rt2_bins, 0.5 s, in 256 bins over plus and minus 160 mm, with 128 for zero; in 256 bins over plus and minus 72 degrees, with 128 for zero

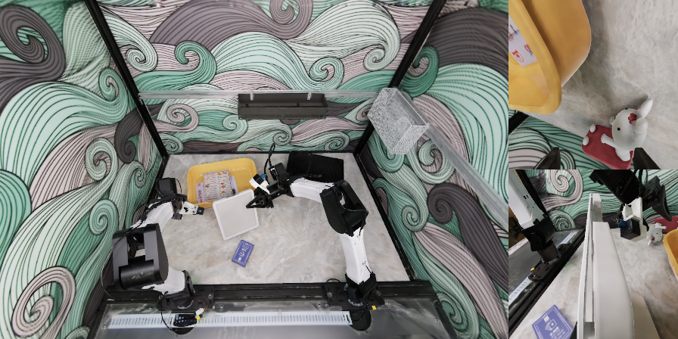R 306 78 150, -42 90 -15, 88 37 -29, 14. L 341 389 84, 49 18 -85, -87 21 -45, 55. Camera -135 60 891, 65 -1 -76, -1 -100 0

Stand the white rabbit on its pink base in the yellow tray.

0 128 128 126 129 128 128 108 127 132 121 137 143 133 81
